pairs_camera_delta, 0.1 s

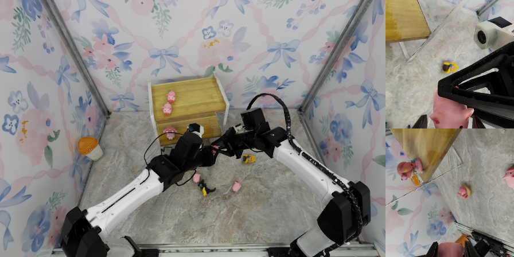R 89 69 784, -77 21 60, 48 82 32, 23. L 69 87 761, 61 -13 78, 77 -14 -62, 43. Camera 907, -2 -61 -79

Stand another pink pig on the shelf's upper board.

R: grip=-5 | L: position x=+1 y=-6 z=-1 rotation rx=+0.9 ry=+0.4 rz=-0.4 grip=-7
